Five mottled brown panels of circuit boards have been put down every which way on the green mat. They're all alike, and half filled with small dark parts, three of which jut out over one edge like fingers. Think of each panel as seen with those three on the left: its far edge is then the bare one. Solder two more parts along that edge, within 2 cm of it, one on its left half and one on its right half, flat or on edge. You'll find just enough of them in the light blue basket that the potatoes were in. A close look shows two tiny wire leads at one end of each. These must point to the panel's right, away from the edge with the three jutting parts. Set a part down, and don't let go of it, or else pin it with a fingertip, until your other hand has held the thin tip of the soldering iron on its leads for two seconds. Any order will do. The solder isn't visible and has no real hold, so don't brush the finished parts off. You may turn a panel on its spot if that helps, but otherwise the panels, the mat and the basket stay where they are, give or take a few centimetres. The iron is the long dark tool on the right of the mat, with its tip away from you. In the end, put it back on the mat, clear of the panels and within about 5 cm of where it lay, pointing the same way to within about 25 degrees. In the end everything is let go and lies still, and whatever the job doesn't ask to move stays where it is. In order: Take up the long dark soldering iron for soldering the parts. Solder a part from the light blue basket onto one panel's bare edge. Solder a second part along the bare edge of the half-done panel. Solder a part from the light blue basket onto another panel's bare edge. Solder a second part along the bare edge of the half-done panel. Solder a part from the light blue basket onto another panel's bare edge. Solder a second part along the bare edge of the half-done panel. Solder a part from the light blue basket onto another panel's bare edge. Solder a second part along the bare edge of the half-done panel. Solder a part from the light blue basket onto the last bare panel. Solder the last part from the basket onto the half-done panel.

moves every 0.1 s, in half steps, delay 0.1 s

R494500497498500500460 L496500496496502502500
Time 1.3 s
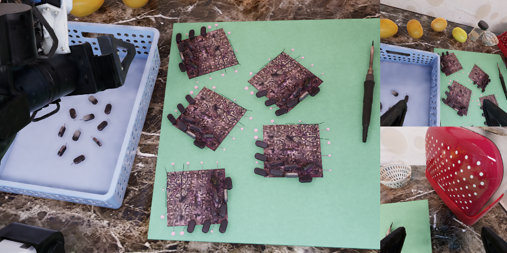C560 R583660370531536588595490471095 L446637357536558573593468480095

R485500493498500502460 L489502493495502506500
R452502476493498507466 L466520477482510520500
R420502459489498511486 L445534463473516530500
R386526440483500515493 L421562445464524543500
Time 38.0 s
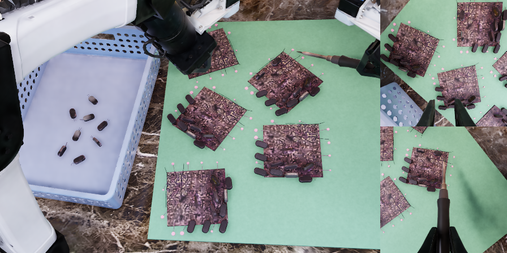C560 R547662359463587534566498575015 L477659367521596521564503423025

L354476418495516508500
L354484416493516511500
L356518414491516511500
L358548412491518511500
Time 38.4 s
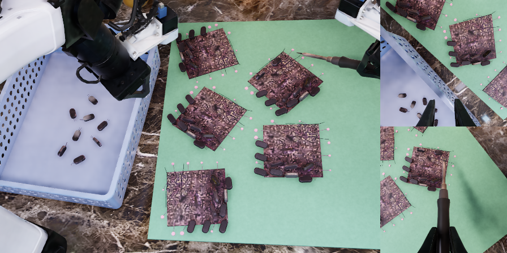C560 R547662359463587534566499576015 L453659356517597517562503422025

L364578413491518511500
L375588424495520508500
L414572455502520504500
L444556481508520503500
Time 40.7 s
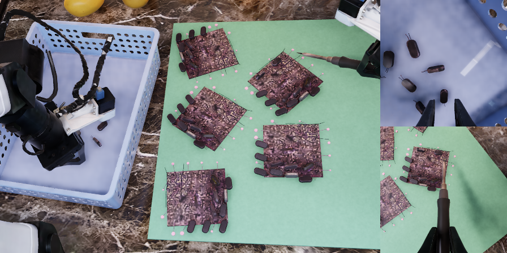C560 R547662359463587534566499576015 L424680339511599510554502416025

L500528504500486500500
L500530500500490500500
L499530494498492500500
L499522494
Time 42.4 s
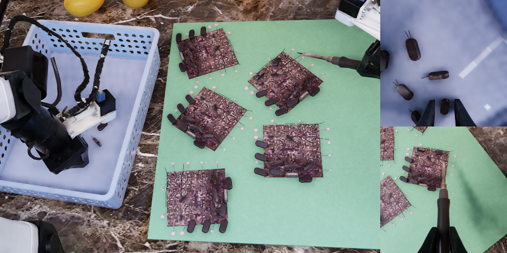C560 R547662359463587534566499576015 L424684340511599511560502420025

L498498498500500500482
L498498498500500500491
hold
hold
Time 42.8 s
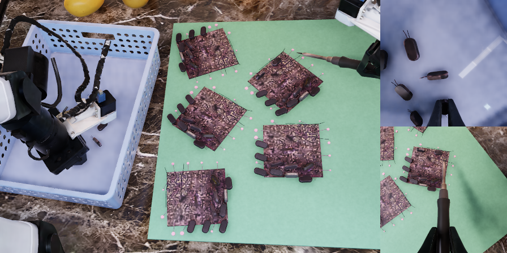C560 R547662359463587534566499576015 L424685339511599511560502420009

hold
L500490502
L500482502
L507444507500496500500
L511408515502492500500
R494496501500504502490 L538374547504476500500
R486492501496506502490 L564364563502460498500
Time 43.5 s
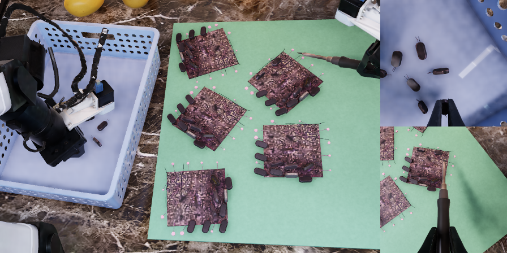C560 R547662359463587534566499575015 L425676342510599513561504421009

R462488503489520511490 L591398576495444494500
R438480505483530517490 L602434586492428495500
R406478508478544528490 L604478593490420495500
R390476509475556534490 L605492605496414496500
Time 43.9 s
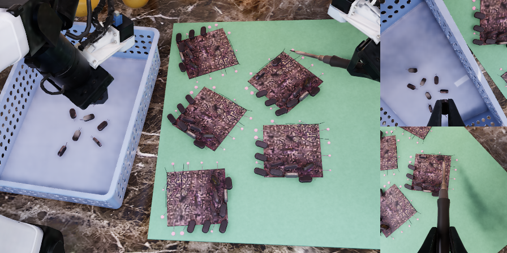C560 R541662360461586532571506570015 L442660356510598517575504434009

R379484514473566540490 L604494615502412496500
R374486523474572546490 L607490625508412497500
R378490529482570546490 L608490629510412497500
R385488534488566545490 L607492627510414499500
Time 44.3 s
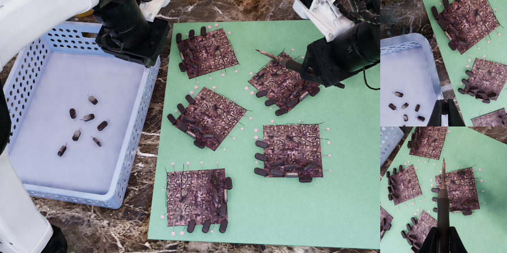C560 R522662359455584530584528547015 L461660374506598518593501464009

R413496538495554537490 L603506620506414499500
R439508535498540528490 L598520614506416501500
R465522531502528518490 L578556592502424504500
R476530526503518510490 L558586569501432506500
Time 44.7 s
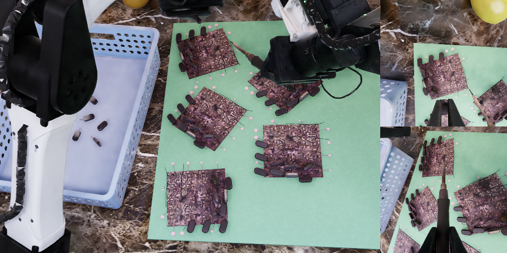C560 R508664362450578537586544525015 L482661396502597525600498501009

R480528522505512506490 L523598534497448508500
R484524519506506505490 L499596514497464510500
R487514515506504503490 L488562505499478508500
R489508511506502503490 L491536509505486506500
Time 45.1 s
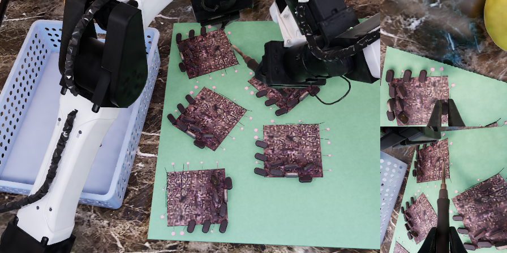C560 R507670365450577539587546520015 L489676401494597522597501523009

R491500509506502501490 L495522512506492503500
R493498507506502501490 L493520509505494506500
R494498505 L495512508505496506500
R494500503 L495508508504496504500
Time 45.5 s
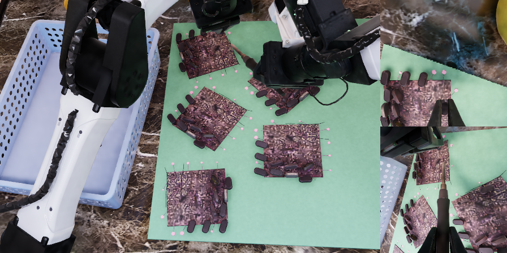C560 R506670366449576540586546520015 L488678401493597522596501526009

R494502501 L495508508504498504500
R494502501 L495508506503498506500
R496502500 L494506505
L496506504
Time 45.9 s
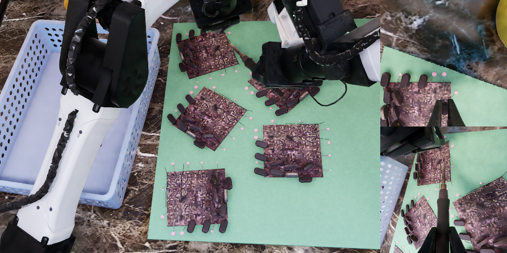C560 R505670366449576541586547521015 L488679402492597523596501527009

L498504502
hold
hold
L502496500
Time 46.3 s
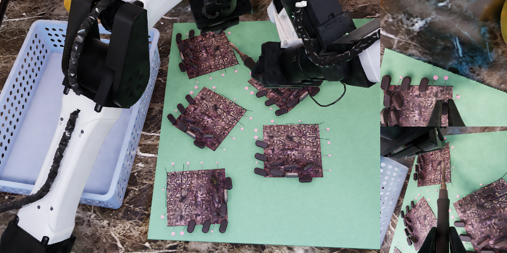C560 R505670366449575542586546521015 L488680403491597524596502528009

hold
hold
hold
hold
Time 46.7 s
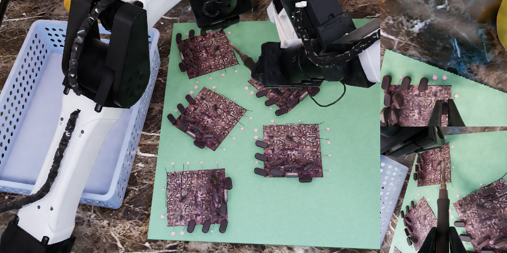C560 R505670366449576542586546521015 L488679403491597524596502527009

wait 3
L502502500
L502504500
R500502500 L502510498
R498504500 L502518498
R496504502 L502524496
R496506502 L500526496
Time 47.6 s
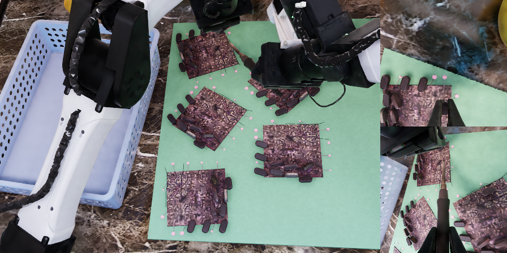C560 R505671366449576541586546521015 L488680402491597524596503527009

R496502504 L500524496
R497500506 L500522496
R497496506 L500516498
R497496506 L500514498
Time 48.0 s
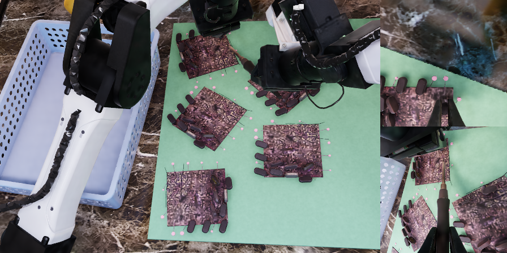C560 R505672366450576541586546520015 L488682402490597523596503527009

R497494506 L500512498
R497494506 L498510496
R496494504 L498506498
R496494504 L500504498
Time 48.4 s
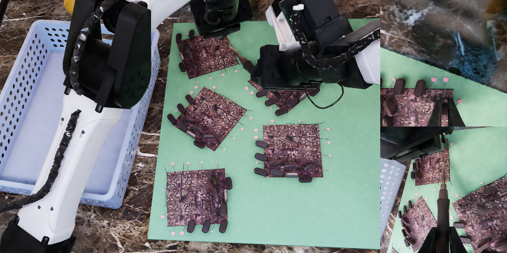C560 R505672366450576541586546520015 L488683402490597523596503527009

R498496504 L500504498
R498496504 L498504498
R498496502 L498504498
R498496502 L500504498
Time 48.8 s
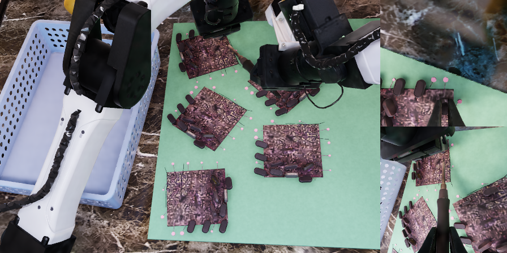C560 R505672366449576541586546520015 L488683402490597524596503527009

R498496502 L500504498
R498496502
R498496502
R498496502
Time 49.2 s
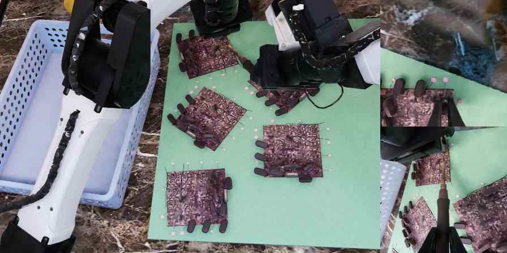C560 R505672366449576541586546520015 L488683402491597524596503527009

hold
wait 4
R500502502
R498504504 L500502498
R497510506
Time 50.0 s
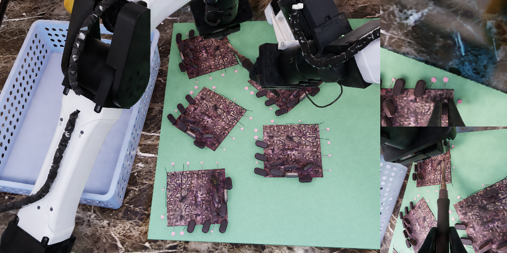C560 R504671367449576541586546521015 L488684402491597524596503527009

R495514508
R497514506
R496508504
R498502504
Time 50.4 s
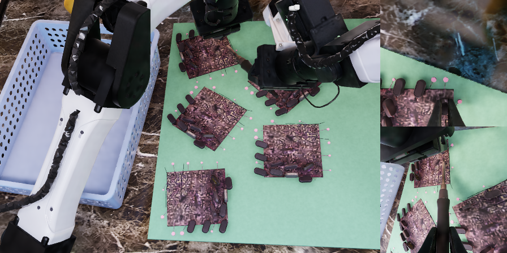C560 R504674367450576541586546520015 L488684402491597524596503527009

hold
hold
hold
hold
hold
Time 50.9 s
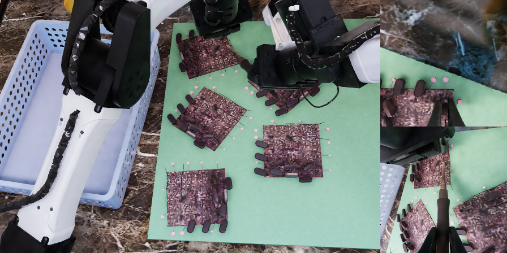C560 R504674368449576541586546521015 L488684402491597524596503527009

hold
hold
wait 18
R502490496500500502490 L500492502500500498509
R501478494502500502490 L502482504502500498509
